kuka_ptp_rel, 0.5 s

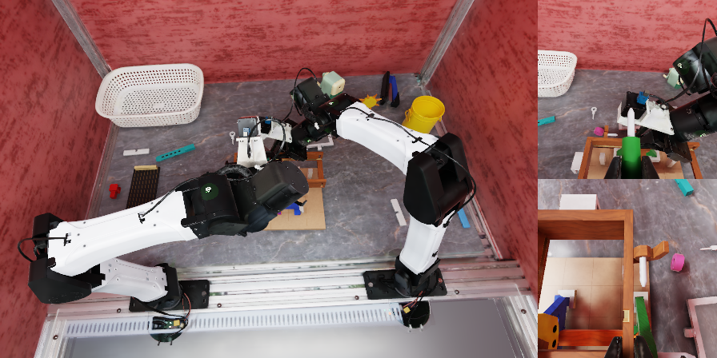R joints 33 107 88 -44 -33 -46, 327 13 150, 4 65 -76, 100 -5 1, 7. L joints -75 76 78 -49 -63 -49, 222 52 327, 94 -7 -33, -4 -100 7, 13. Camera -133 34 831, 49 0 -87, -5 -100 -2

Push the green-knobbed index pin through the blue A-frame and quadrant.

R: GRIP(0.0)
L: PTP_REL {A1 -5.37, A2 5.28, A3 -1.63, A4 -2.64, A5 0.29, A6 -9.75}
L: GRIP(0.0)
